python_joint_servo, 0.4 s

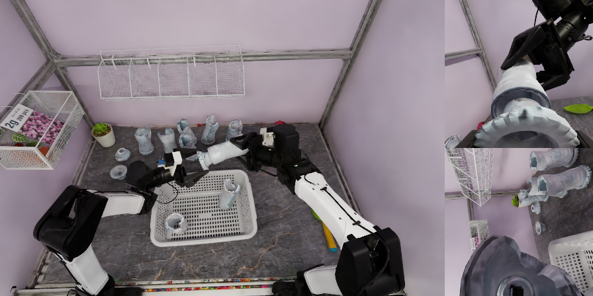R joints 15 79 61 -6 -36 76, 374 -103 286, 57 75 -33, -19 -26 -95, 56. L joints -24 103 44 77 51 2, 338 10 267, 23 -95 21, -92 -28 -27, 69. Camera -116 -50 876, 64 -1 -77, -3 -100 -1
right.servo_j([0.267, 1.372, 1.066, -0.101, -0.622, 1.318])
right.gripper.move(0.056)
left.servo_j([-0.420, 1.791, 0.770, 1.345, 0.885, 0.034])
left.gripper.move(0.069)

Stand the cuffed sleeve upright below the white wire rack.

right.servo_j([0.265, 1.374, 1.068, -0.105, -0.629, 1.314])
right.gripper.move(0.015)
left.servo_j([-0.457, 1.806, 0.833, 1.283, 0.852, 0.058])
left.gripper.move(0.028)
